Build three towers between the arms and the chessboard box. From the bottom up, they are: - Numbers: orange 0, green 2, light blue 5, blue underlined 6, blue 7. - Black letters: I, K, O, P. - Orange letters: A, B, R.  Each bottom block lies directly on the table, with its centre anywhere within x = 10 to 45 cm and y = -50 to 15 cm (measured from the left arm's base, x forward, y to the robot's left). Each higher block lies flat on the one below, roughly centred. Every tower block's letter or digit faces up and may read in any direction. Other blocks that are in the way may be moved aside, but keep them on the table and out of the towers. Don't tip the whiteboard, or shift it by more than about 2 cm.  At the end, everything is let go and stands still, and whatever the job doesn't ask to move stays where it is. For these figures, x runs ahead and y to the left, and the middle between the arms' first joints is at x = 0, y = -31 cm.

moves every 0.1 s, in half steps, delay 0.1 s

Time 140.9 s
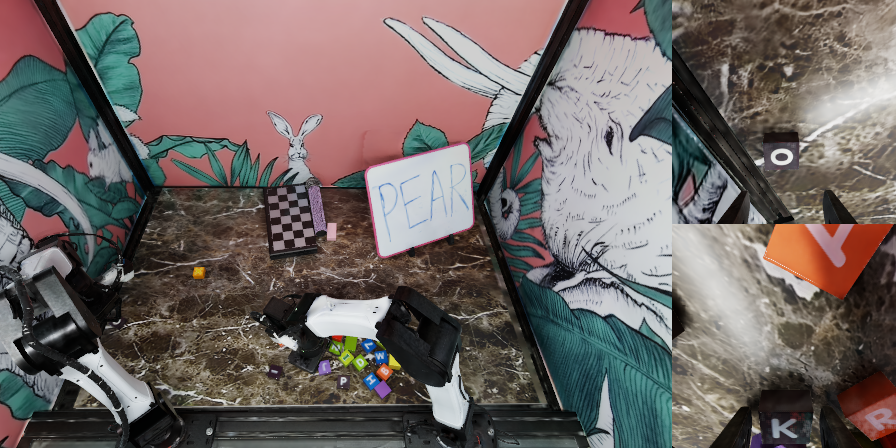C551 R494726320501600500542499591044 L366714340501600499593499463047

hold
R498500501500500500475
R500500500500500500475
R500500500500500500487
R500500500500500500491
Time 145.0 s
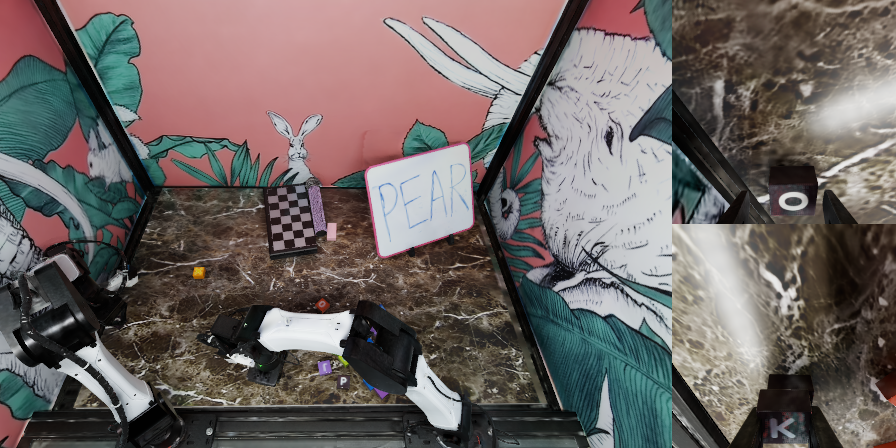C551 R472722311501600500520500598028 L364724342500600500593500464047

R503504503 L505516495
R503504503 L503510497
R505504503 L500504500
R504504501
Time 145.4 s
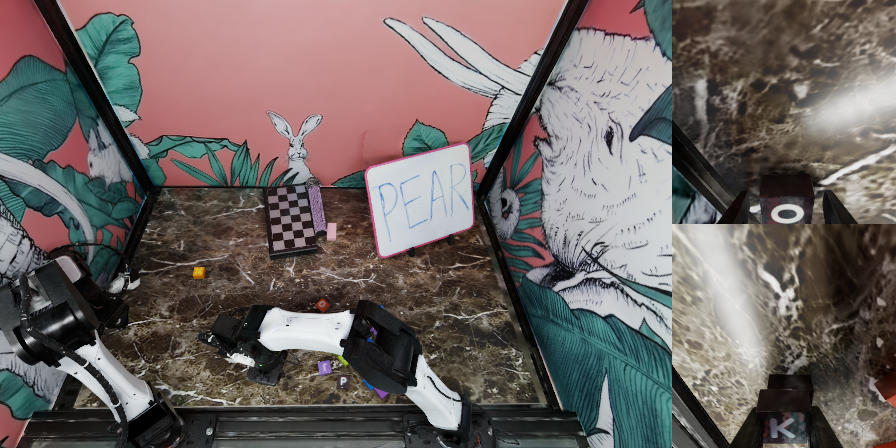C551 R472722311501600500520500598028 L365726341501600499593499465047

R504502501
R504502501
R504502501
R504502501500500500526 L500500500500500500473
R502502501500500500526 L500500500500500500473
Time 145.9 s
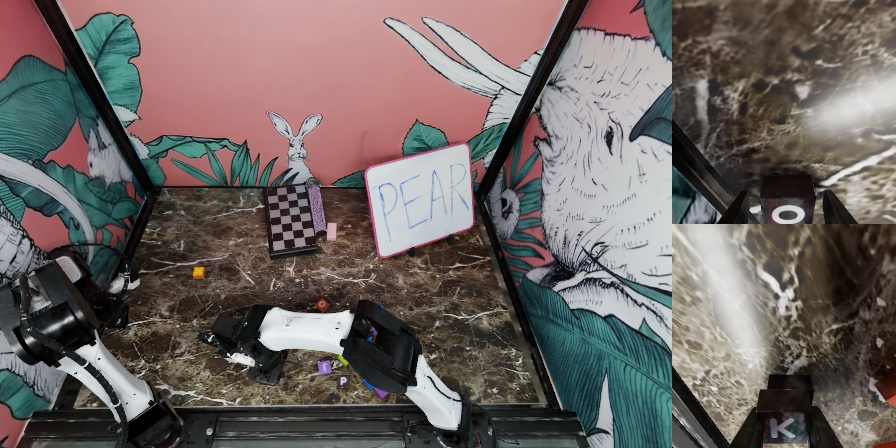C551 R472722311501600500520500598028 L365726341501600499594499465047

R502500499500500500517 L500500500500500500485
R492490500 L502500499500500500492
R489490499 L500500500500500500492
R489490499 L500500500500500500492
R489480499 L500490500
R492470500 L500480500
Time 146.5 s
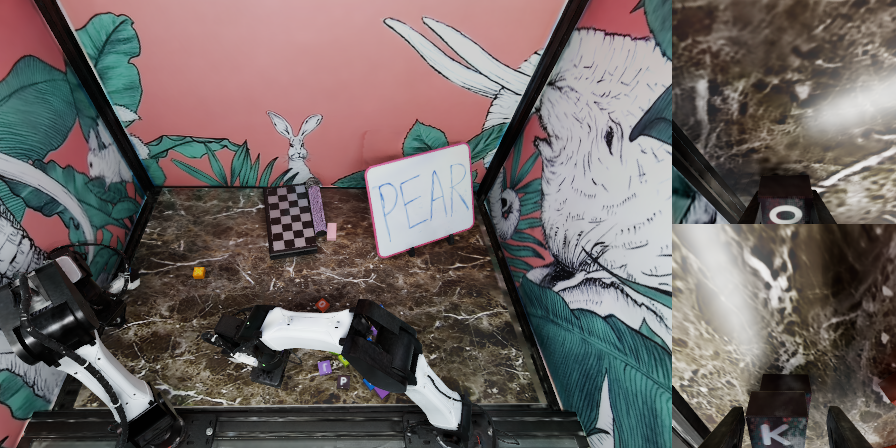C551 R473724312502600500521500598053 L365726341501600499594499465028

R499436502501506502500 L508440498
R509406504500510500500 L515398496
R533396516500538500500 L547372489
R557398526500566500500 L578364483505498505490
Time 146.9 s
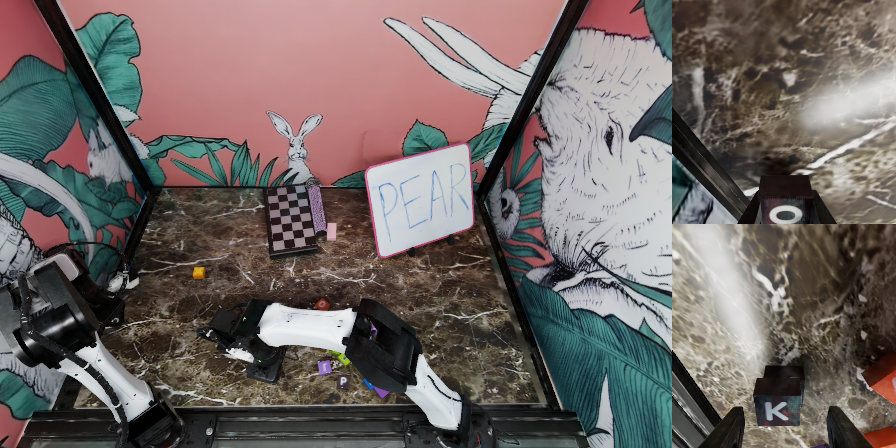C551 R471718313501600500523500597053 L366720340502600497594497466028

R591424544500602500494 L629402465502496501490
R608454555498628499494 L664446449497492497490
R621480556497644497494 L680482436492488494490
R611488557498652499500 L676492439495484495490
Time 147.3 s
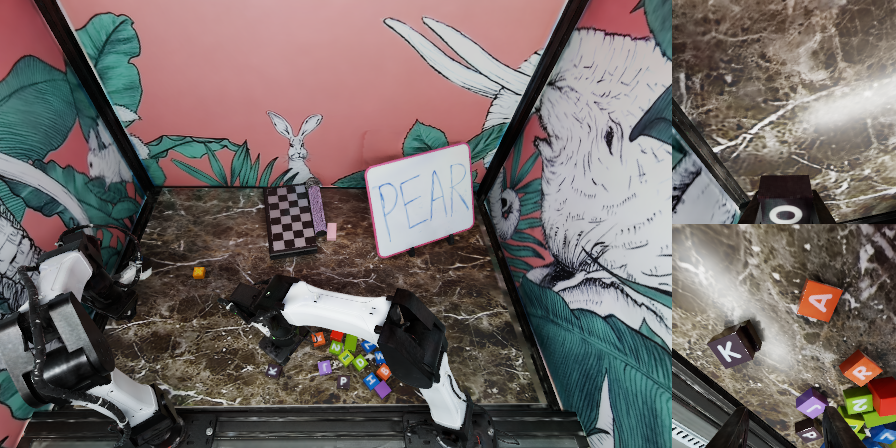C551 R481708319500600500557500582047 L381706338498600502593502465028

R601486557501654502500 L670490445499482498490
R595484559504654505500 L666488448502478499490
R583486552505640505500 L664488449500476500490
R572490543505624505500 L662492447500472500490
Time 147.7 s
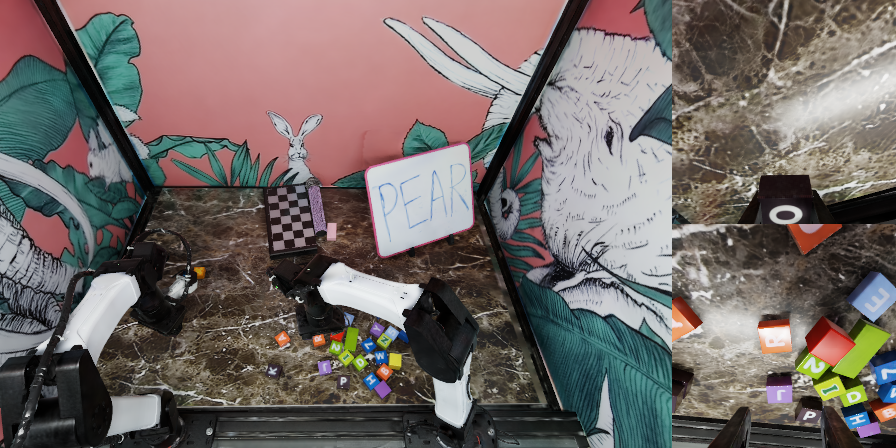C551 R500708329504600498598497522045 L411706329500600500593500463028

R545504527504590505500 L661494445498468501490
R526516513503560503500 L659494446500466500490
R509518504503534503500 L656492449500464500490
R502512501504520505500 L658490457502462499490
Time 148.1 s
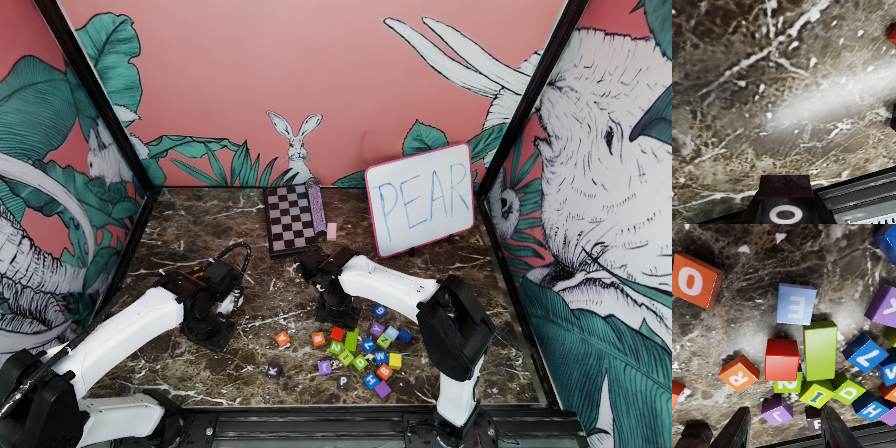C551 R510710335503600498595496470045 L443706319499600498593500464028

R500504500503512503500 L648488472505464496490
R502500499503508503500 L636490481507466494490
R502496499501506502500 L593502491507472494490
R503496497 L560514498507478494490
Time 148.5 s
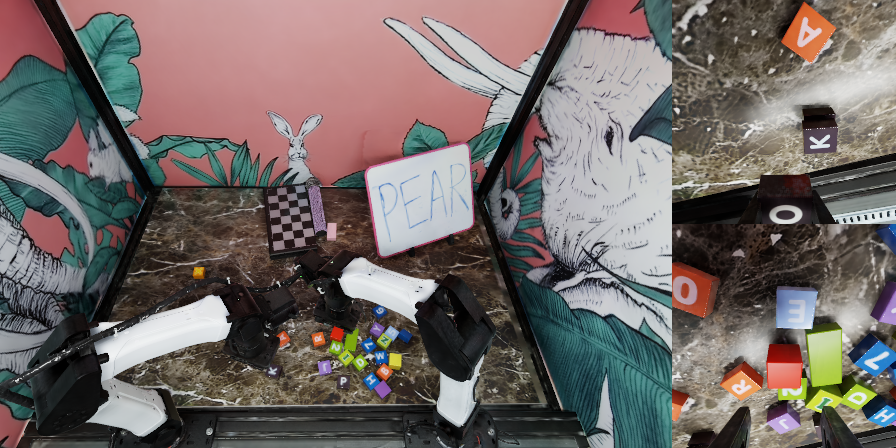C551 R509712336502600499594498466045 L465707312497600497596502472028

R505496496 L532514504505484495490
R505496496 L520510505505492495490
R505496496 L511506501503496495490
R505496496 L506504498
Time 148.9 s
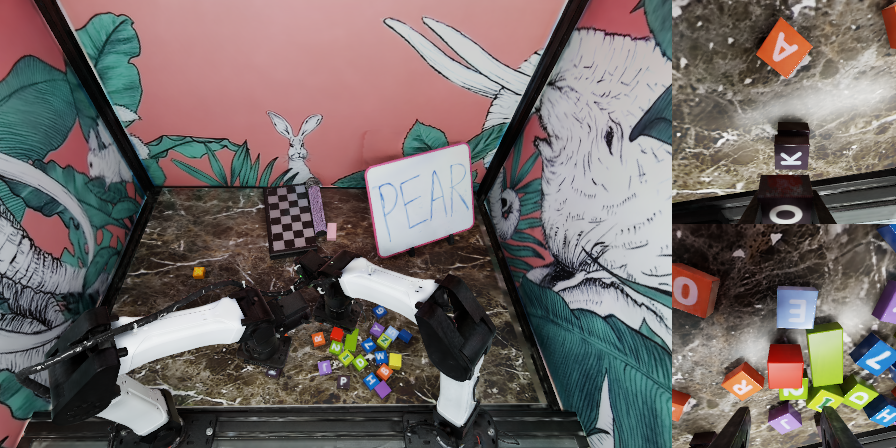C551 R509712335502600499594498465045 L470710312499600498598501480028

R504494499 L506500498
R502494499 L506496500
R502494499 L506496498
L504496499
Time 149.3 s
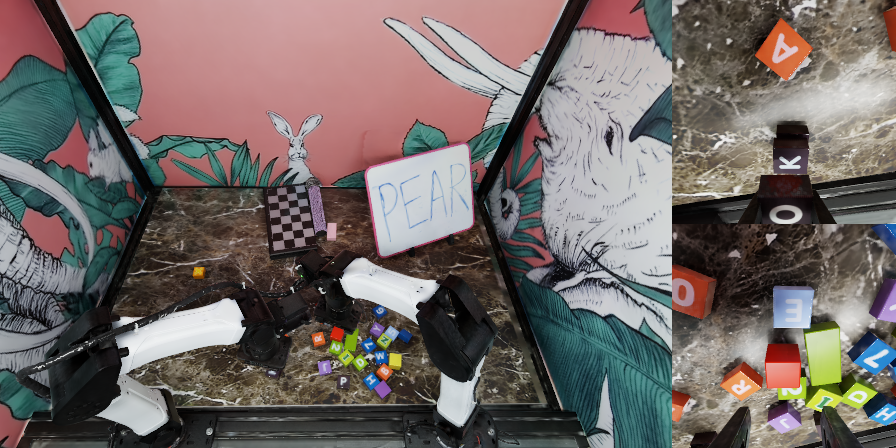C551 R509711335502600499593498464045 L470710312499600499598501481028

L504496499
L504496499
L502496499
L502496499
